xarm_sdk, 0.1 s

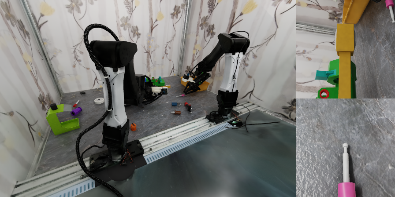R 294 -278 36, 19 68 -71, 96 -28 0, 26. L 267 -8 129, 46 -88 -15, -26 3 -96, 10. Camera -328 326 430, 80 -37 -48, -42 -91 0
right.set_servo_cartesian([294.2, -278.1, 36.2, 179.9, -44.8, 74.1])
right.set_gripper_position(231)
left.set_servo_cartesian([267.4, -8.2, 129.2, -98.8, -12.6, -150.3])
left.set_gripper_position(88)

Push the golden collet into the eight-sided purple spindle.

right.set_servo_cartesian([275.9, -238.5, 95.4, 186.0, -43.8, 70.9])
right.set_gripper_position(230)
left.set_servo_cartesian([267.5, -8.1, 129.3, -98.9, -12.6, -150.3])
left.set_gripper_position(0)
